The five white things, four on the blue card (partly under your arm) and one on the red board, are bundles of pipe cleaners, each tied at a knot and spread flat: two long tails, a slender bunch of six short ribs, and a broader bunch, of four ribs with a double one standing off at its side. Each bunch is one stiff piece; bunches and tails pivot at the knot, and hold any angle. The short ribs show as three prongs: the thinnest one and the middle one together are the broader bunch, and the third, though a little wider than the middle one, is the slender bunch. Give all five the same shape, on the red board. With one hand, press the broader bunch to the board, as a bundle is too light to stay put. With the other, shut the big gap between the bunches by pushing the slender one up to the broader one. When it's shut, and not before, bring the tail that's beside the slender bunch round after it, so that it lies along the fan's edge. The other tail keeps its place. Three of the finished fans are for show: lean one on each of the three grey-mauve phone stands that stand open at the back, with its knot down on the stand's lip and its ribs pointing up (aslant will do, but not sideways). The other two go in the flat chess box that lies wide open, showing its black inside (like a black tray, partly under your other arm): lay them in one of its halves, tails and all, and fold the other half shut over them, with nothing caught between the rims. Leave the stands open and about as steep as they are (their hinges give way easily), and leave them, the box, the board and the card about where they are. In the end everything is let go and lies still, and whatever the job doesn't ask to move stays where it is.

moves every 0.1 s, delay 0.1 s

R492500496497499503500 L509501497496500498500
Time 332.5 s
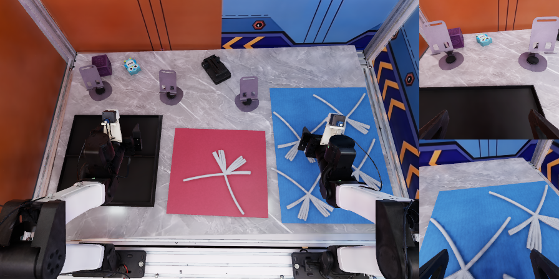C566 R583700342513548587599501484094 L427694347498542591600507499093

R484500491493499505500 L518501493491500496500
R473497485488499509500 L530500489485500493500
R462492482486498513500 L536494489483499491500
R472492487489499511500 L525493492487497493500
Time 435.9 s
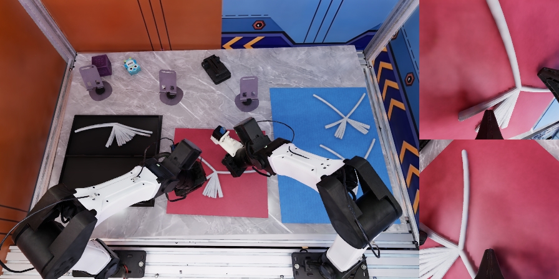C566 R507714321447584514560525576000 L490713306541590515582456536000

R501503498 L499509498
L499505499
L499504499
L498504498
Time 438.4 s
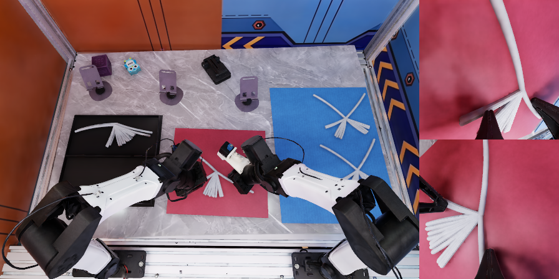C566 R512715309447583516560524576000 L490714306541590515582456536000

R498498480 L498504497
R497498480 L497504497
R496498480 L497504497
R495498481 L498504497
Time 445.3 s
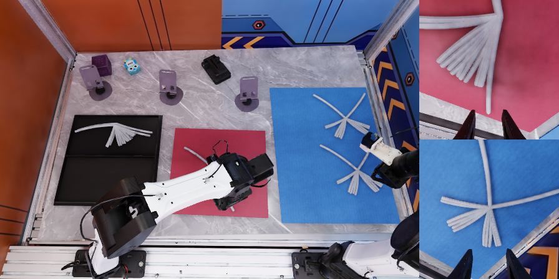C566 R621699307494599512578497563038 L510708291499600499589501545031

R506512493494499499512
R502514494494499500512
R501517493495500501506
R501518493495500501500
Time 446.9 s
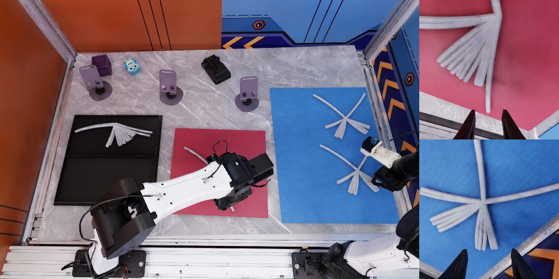C566 R623705305495600507577499564050 L510707291500600500589500545031

hold
hold
R497507499 L501507498500501499500
R495514499 L502513497500502499500
R495514500 L501514496
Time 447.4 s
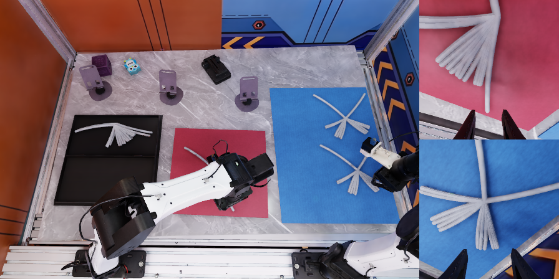C566 R623706305495600507577500564050 L510707291501600500589499545031

R498514502 L498516495
R500512505502499499500 L497517496499502501500
R499512505 L496517496
R499511505 L496517496499502502500
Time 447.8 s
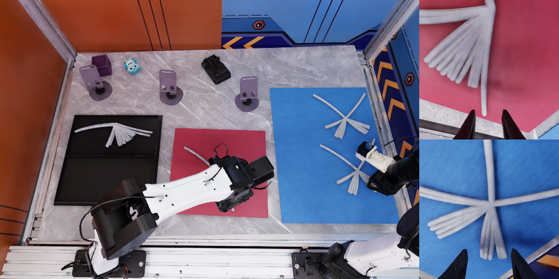C566 R622711303494600506577501564050 L511709291503600501590497544031

R500510506 L496518497498502502500
R500508506 L495518497498501503500
R500509506 L494520497498501503500
R499509505 L493522496498501504500
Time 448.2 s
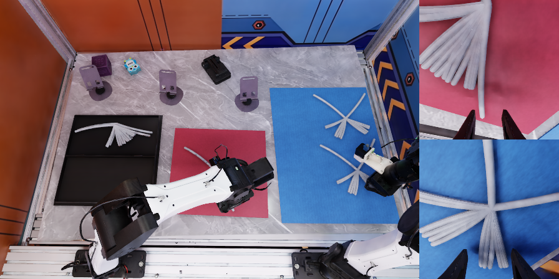C566 R622714304494600506577501564050 L512710291504600502590495544031

R499508505 L492523496497501504500
R499505504 L492521496497501504500
R499503505 L492520496497501505500
R499502505 L492519496497501505500
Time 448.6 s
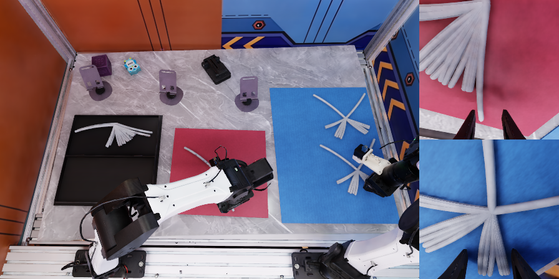C566 R622716304494600506577501564050 L513711291505600502590494544031

R499502504 L491519496497501505500
R498502504 L491519496497501505500
R498502504 L491519496497501505500
R498502503 L492517496497501505500
R498502503 L494511497498501503500
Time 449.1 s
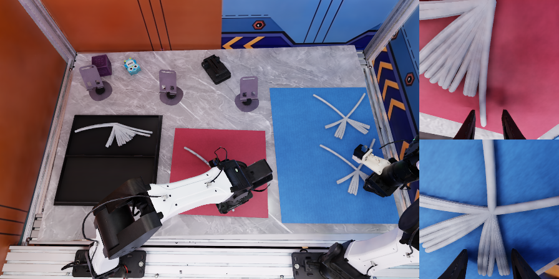C566 R622716304495600505577501564050 L511714290503600501590497544031

R498502503 L498504499
R498502503 L498502499
R498502503 L499502499
R498502503501500501460 L499501499500500500468
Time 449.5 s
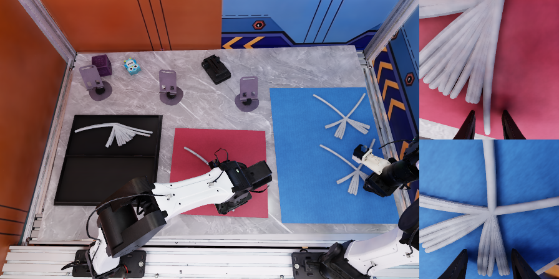C566 R622716304495600505577501564050 L511716290501600500590499543031

R498502503501500501460 L499501499500500500468
R497502502501500501468 L499501500500500500487
R497502501500500501470 L499498500
R497502501500500501470
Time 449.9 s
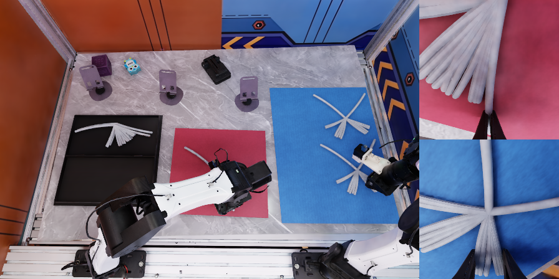C566 R622716304496600506577500564031 L510716290501600500590499543004

R497501501500500501470
R497491501 L499489499
R497481501 L499480499
R488463501 L493462503
R480445502 L487444507500501501497
R469448503 L482441513503505501497
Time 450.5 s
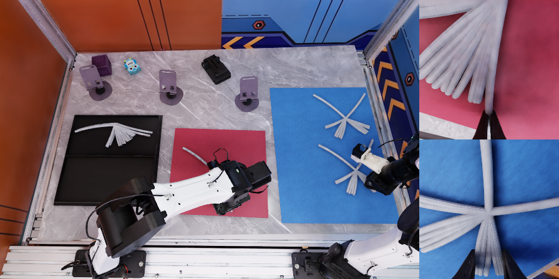C566 R620713304494600504576502565031 L509714289498600498591503542004

R461461501503502500490 L474447519505508502497
R455478496500503502490 L464460521506511505497
R465489492499504503490 L470473517505510506497
R466491494499505502490 L468478519506511507497
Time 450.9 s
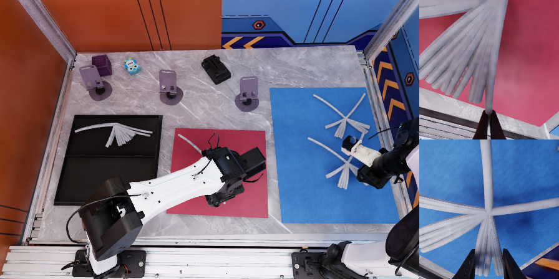C566 R608703306495600506573499568031 L503702293496600500593503536004

R465490497501506501490 L464480520506512507497
R458490499502505500490 L457479524507513507497
R468490499502505500490 L464479521507510506497
R469490499502506500490 L465479522508511506497
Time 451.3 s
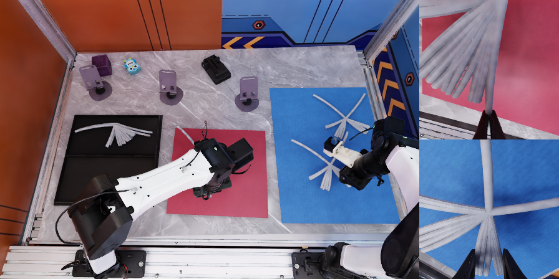C566 R595704305494600505573501569031 L493701299490599503596509526004

R467490500502506500490 L465480522508513506497
R460491499503505500490 L459481524508514507497
R470491500503505500490 L466481523508511506497
R471491501503507499490 L467480524508511506497
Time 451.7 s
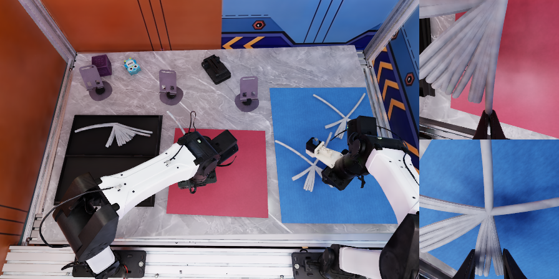C566 R583703305493600504572502569031 L482699304484598507598515516004

R469491503503507499490 L466481524509513506497
R461491502503506499490 L460481527509513507497
R472491502503506499490 L467481524509511505497
R473491503504507499490 L470479526510512505497
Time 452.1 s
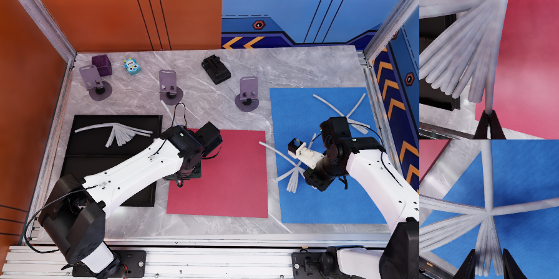C566 R570703304493600503572503569031 L472697309479597512598521506004

R471491505504507499490 L469480527510513506497
R462491506504506500490 L463480529510514507497
R471490507504506500490 L469481526510511506497
R471490511504507500490 L469480526510512506497
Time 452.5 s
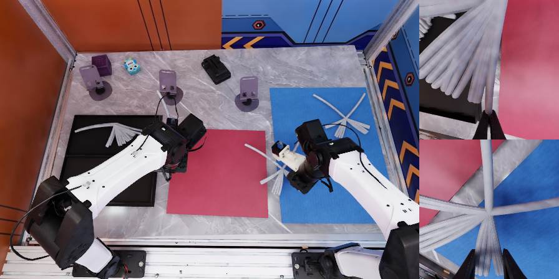C566 R559704302494600502572503569031 L462695315475595518596526495004

R467489512505507500490 L468480528510513506497
R459489512505505500490 L462479531511513507497
R468490512505505500490 L469479527510511506497
R468489513505506501490 L471479527511512506497
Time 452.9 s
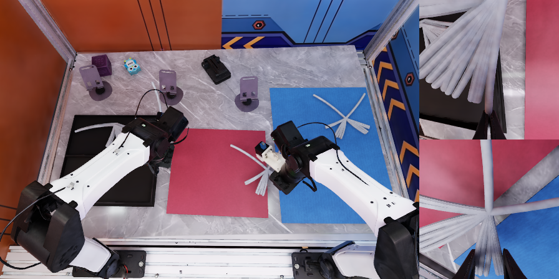C566 R548704302494600502572503569031 L451694321472593523594532486004

R466489512505507501490 L470479529511513507497
R458489512505505501490 L463478531511513507497
R466489511505505501490 L470478528511511506497
R466490512505506501490 L471477529512512507497
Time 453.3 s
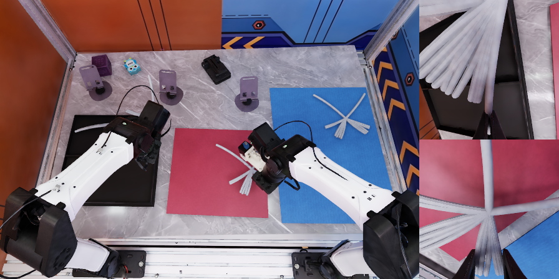C566 R536704303494600502572503569031 L441693326470591529590537477004

R464489511505506501490 L470477530512513507497
R457489511504505501490 L464476532512514508497
R466489510504504501490 L469476529512510506497
R471492509504505501490 L471474530512512507497
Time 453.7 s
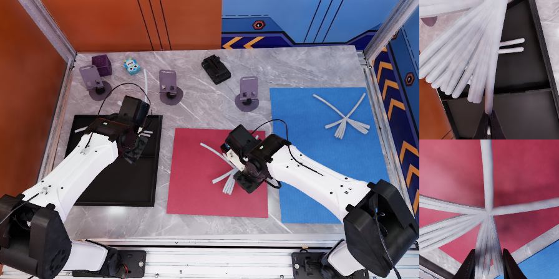C566 R523704304494600503573502568031 L431692332468588535584543468004

R473494508503505500490 L470474532513513507497
R467496509503504500490 L463473534513514508497
R474494509504504501490 L473475529513511505497
R485498509504504501490 L476473531513513505497
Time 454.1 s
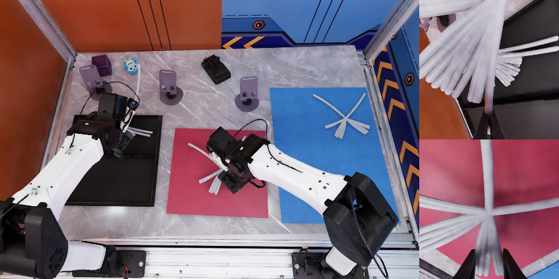C566 R514705304494600503573502568031 L420690338466585541577550461004

R494501509504504501490 L475472533513514506497
R495506511504503501490 L468471536514515506497
R496505510504503500490 L473473531513511505497
R498502508504502500490 L475475533513513506497
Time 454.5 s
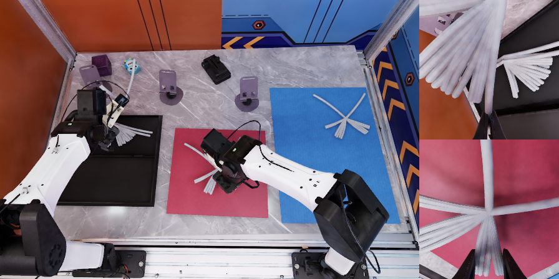C566 R511707304494600503575503567031 L410688343467581548570555455004

R499498507504502500490 L475477536512515507497
R499496507504502500490 L470478540512516507497
R500495507503502500490 L474479535511512506497
R500495507503502500490 L476474539513513507497
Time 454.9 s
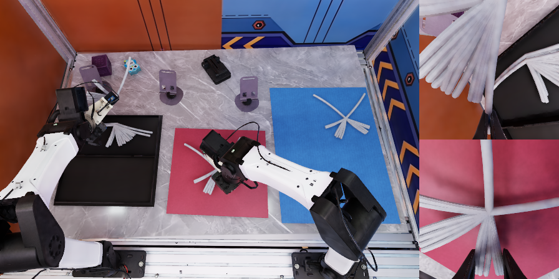C566 R511709304494600504575502566031 L401688349468579553562560449004

R500495506503501501490 L475468545515515507497
R499495506 L469466551517516508497
R499495505 L473468542515512507497
R499496504 L475469542515513508497
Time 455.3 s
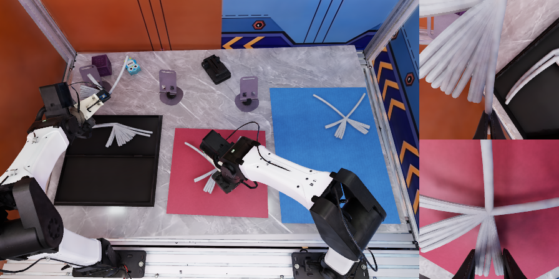C566 R511709305495600505575501566031 L392688356471575559553564444004

R499496503 L476469545515515508497
R499496502 L470468551516516509497
R499496502 L473469541515512508497
R499496501 L477469538514512508497
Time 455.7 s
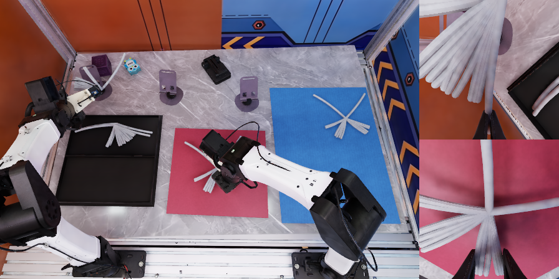C566 R511709305495600506575500566031 L385688365474571565542569441004

R499496501 L482468537514512507497
R498496501 L480468538514512507497
R498496501 L479471533513510506497
R499497501 L482472529512508505497
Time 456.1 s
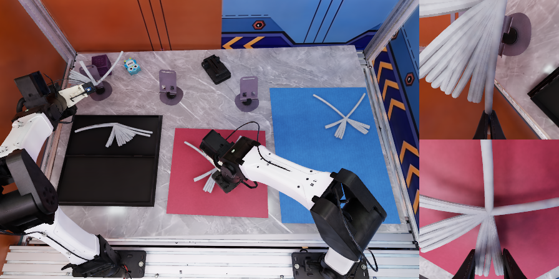C566 R511708305494600506575500566031 L379688372478568570533573440004

R499498501 L487472526512507505497
L490474523512506504497
L492477520511505504497
L491479519511504503497
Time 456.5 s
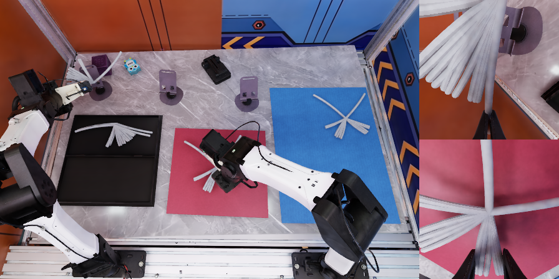C566 R511708306494600507575500566031 L376688375481566573528575440004

L490479519511503503497
L489479520511503503497
L490477519511503503497
L491474518511502503497
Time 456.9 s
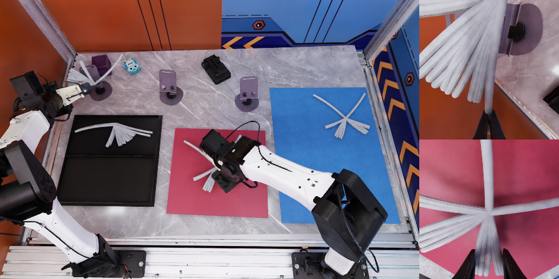C566 R510708306494600507575500566031 L375691377482566573526575439004

L493472516511502503497
L493471516511501502497
L493472515510501502497
L493473515510501502497
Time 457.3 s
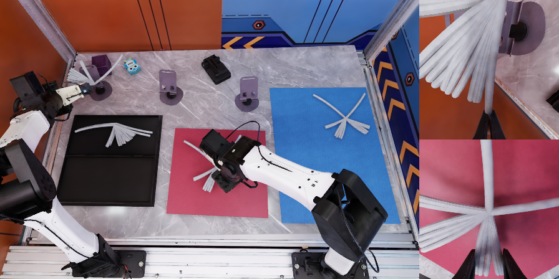C566 R510708306494600507575500566031 L375691377482565574525576440004

L494476513509501502497
L496485508506501501497
L499493503
hold
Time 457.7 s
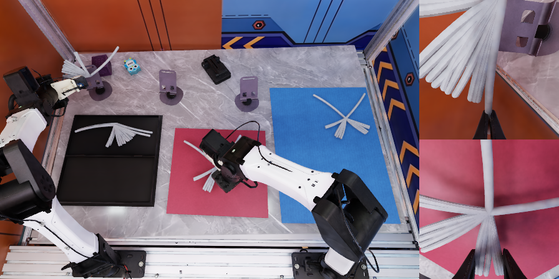C566 R510708306494600507575500566031 L373684381482558579523581446004

hold
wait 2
R500505499 L499508503
R500510499 L497515505
R500515500 L496524509500499500497
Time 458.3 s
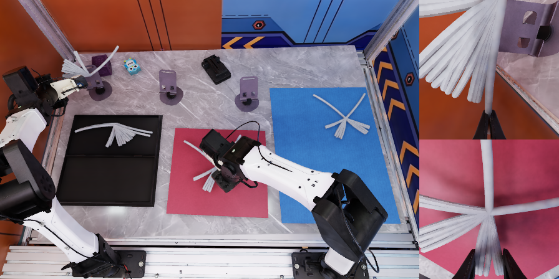C566 R510708306493600507575501566031 L373685381482558580523581446004

R502519499 L495530510
R504520496 L496522508
R505523495497500497490 L497517507
R505525495497500497490 L497511507
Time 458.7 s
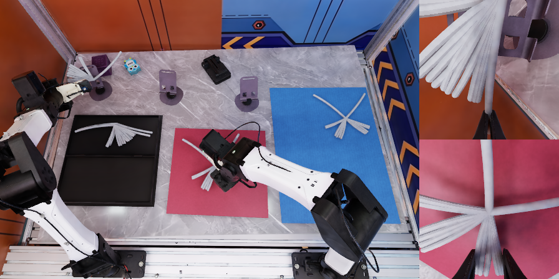C566 R509708307491599509575501566031 L372694384483559579524580445004

R506524495497500496490 L497507506
R507522494497500496490 L498511504
R507518494497501496490 L499512502
R507517494497501496490 L499511501
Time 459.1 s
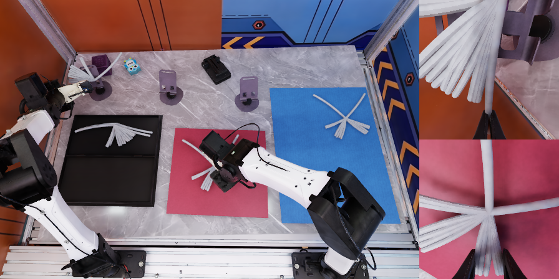C566 R509711307491599509575501566031 L372696385482558580523581446004

R507516494497501496490 L500512498
R508517494497501496490 L501514496
R507514495497501496490 L502514495
R505509497498500498490 L503519492498498499497
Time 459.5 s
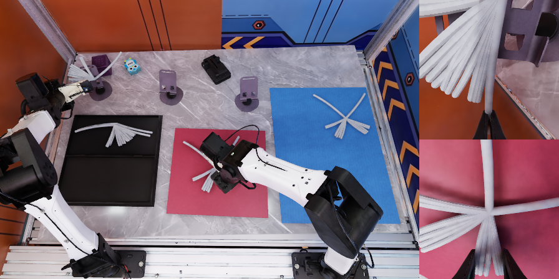C566 R510714306493600507575501566031 L371696386481555581522583449004

R502503500 L503522490497498498497
L503522490497498498497
L502519492497498498497
L502516493497499499497
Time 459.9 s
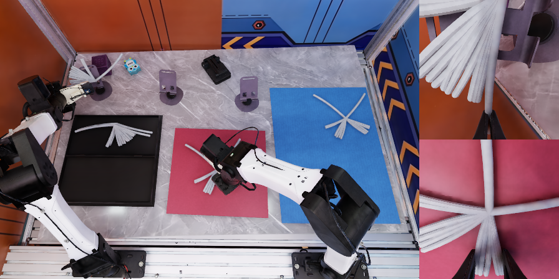C566 R511715306494600506575500566031 L372698386481555581522583449004

L502515493497499499497
L502515493497499499497
L502516493497499499497
L501514494497499499497
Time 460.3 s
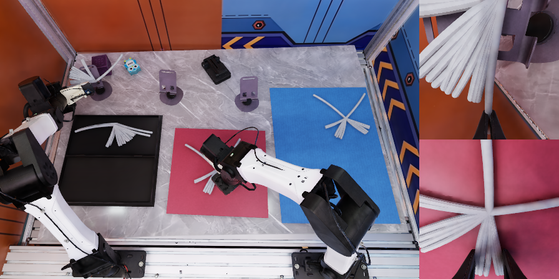C566 R510715306494600506575501566031 L372699385481555581523583449004

L500509496
L499503498
hold
hold
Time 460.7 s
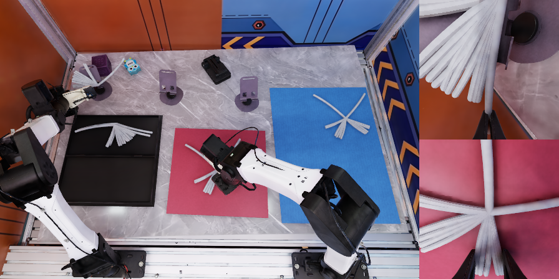C566 R511715306494600506575500566031 L372702384482558580523581447004

hold
hold
hold
hold
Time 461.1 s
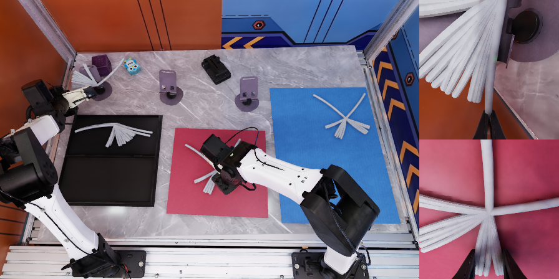C566 R511715306494600506575500566031 L372702384481558580523581447004

R499499500500500500518 L500499500500500500539
R499499500500500500518 L500499500500500500539
R500499500500500500517 L500499500500500500526
hold
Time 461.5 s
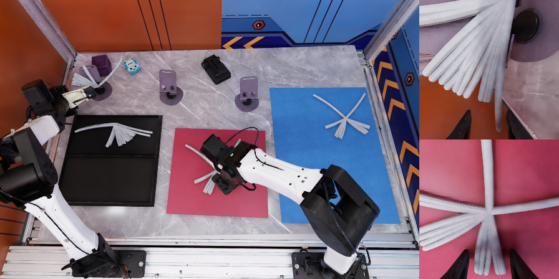C566 R511715306494600506575500566047 L372702384481558580524581447041

hold
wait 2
R498493501501500501500 L502494493
R497487503503500503500 L504489485
R495478504505500505500 L506480473
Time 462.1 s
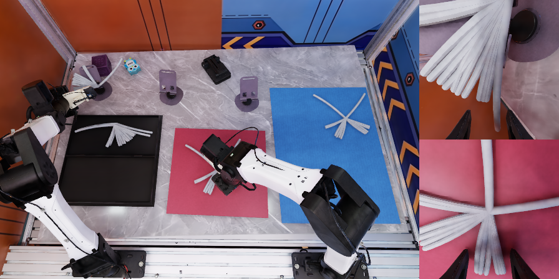C566 R511715306494600506575500566048 L372703383481559579524580446041

R493469506506500507500 L506465468
R494474505505500506500 L504461479504500502500
R495475505505501506500 L503467476502497498500
R495475504505500506500 L504480469498495493500
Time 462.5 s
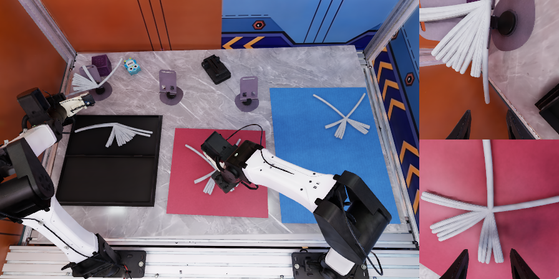C566 R509709307489599511575501566048 L373698374480559579525581446041

R496477504504500505500 L505492469495495492500
R500482505504499508500 L510494467494491489500
R505488505503498510500 L517495468493488486500
R508493506502497511500 L530498466492487484500
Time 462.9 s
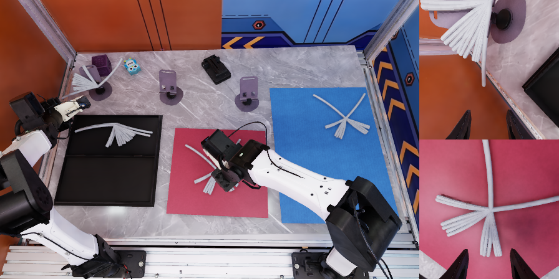C566 R509704308484598515575502566048 L374696365479563575535576446041

R506494506502496512500 L536498469492486485500
R500493506503495512500 L540499475493489486500
R498493505503494513492 L542501477493488486500
R499492506504494514492 L541502476492487486500
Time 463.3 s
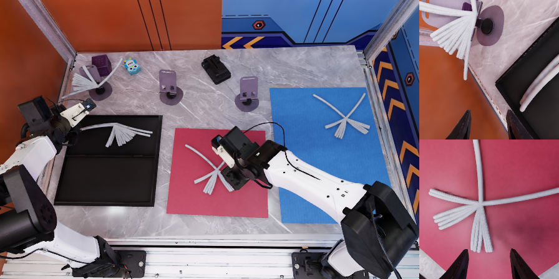C566 R514704308477596514574508567046 L384696356479571567552566446041

R499492506503495513495 L537501478492487487500
R499491507504495514491 L539500478492487487500
R497491507504494514491 L540501477492486486500
R498491506503494513494 L537502477492487487500
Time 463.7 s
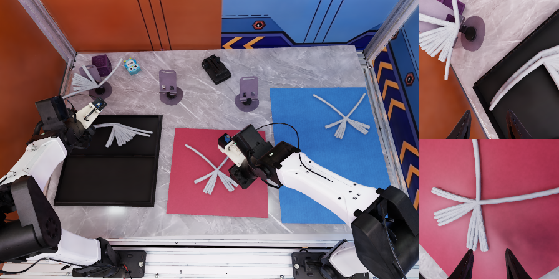C566 R517704310467593515571514569035 L395696351482578560565555449041

R498492506504494514490 L538502475492486487493
R498493505504493516491 L539502474491485487493
R498494504504494515495 L537501475492486488500
R496497505504494513490 L538501475492486487500
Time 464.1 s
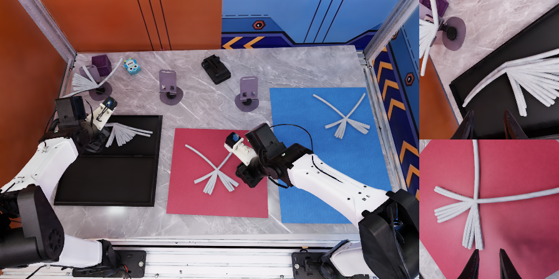C566 R519704310458590514567520571023 L408697346485584552578543454035

R494499506504495511490 L538500474492485487500
R494501505504496509495 L535500476492487488500
R494504504503497507486 L537499476492487488493
R493507503503497505486 L538498476492486487493
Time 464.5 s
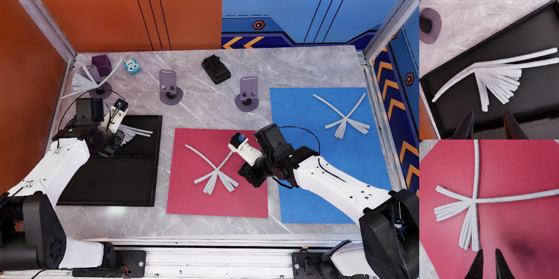C566 R520706311451586515564524573004 L421700339491590543588527461032

R493509503502497504500 L536495478493487488500
R494508503501498503500 L538493479493486488500
R495505502500498503500 L539492479493485487500
R495502501500499503500 L537491482494487488500
